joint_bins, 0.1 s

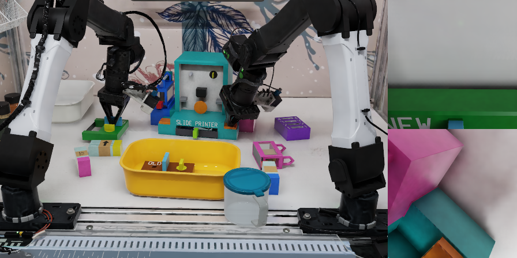R joints 29 106 67 -22 1 95, 385 -97 49, 43 22 -88, -81 -34 -48, 0. L joints -17 125 101 -68 -8 80, 402 214 46, 1 14 -99, -99 11 1, 8. Camera -704 -27 467, 93 2 -37, 3 -100 0

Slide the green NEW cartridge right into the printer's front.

128 128 128 128 128 128 0 128 125 128 130 126 119 0
